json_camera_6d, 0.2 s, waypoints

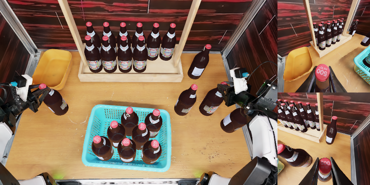R 351 -30 763, -35 -51 79, 92 -33 20, 28. L -381 -17 738, 54 -57 63, 82 52 -23, 29. Camera 867, 3 -48 -88
{"right": {"position": [0.351, -0.030, 0.763], "rotation": [-0.158, -0.798, -0.582, 0.923, -0.329, 0.200], "gripper": 0.028}, "left": {"position": [-0.381, -0.017, 0.738], "rotation": [0.192, -0.639, -0.745, 0.822, 0.519, -0.233], "gripper": 0.029}}

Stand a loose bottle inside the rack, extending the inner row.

{"right": {"position": [0.340, -0.048, 0.741], "rotation": [-0.143, -0.779, -0.611, 0.916, -0.338, 0.217], "gripper": 0.000}, "left": {"position": [-0.382, -0.016, 0.741], "rotation": [0.182, -0.657, -0.731, 0.829, 0.502, -0.245], "gripper": 0.000}}
